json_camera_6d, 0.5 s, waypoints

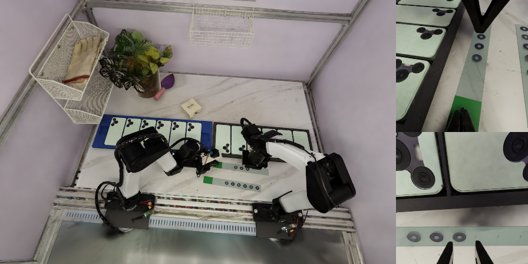R 233 153 942, -3 50 86, 99 14 -5, 21. L 82 144 962, 86 16 48, 10 87 -48, 2. Camera 919, 2 -49 -87
{"right": {"position": [0.233, 0.153, 0.942], "rotation": [0.143, -0.854, 0.501, 0.989, 0.136, -0.049], "gripper": 0.021}, "left": {"position": [0.082, 0.144, 0.962], "rotation": [0.500, -0.458, -0.735, 0.103, 0.874, -0.475], "gripper": 0.002}}

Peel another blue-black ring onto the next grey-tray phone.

{"right": {"position": [0.227, 0.156, 0.946], "rotation": [0.151, -0.855, 0.496, 0.988, 0.145, -0.051], "gripper": 0.020}, "left": {"position": [0.078, 0.149, 0.967], "rotation": [0.524, -0.464, -0.714, 0.103, 0.867, -0.488], "gripper": 0.002}}
